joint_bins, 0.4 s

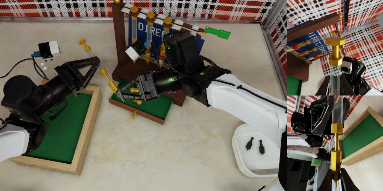R joints 30 99 67 -8 -65 24, 287 33 218, -16 95 -27, 52 -15 -84, 13. L joints -16 86 30 62 34 -74, 359 102 250, 64 -77 10, -31 -14 94, 14. Camera -6 0 755, 47 -4 -88, -2 -100 3

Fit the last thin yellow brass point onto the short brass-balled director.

128 128 128 128 128 128 22 127 128 128 127 127 128 0
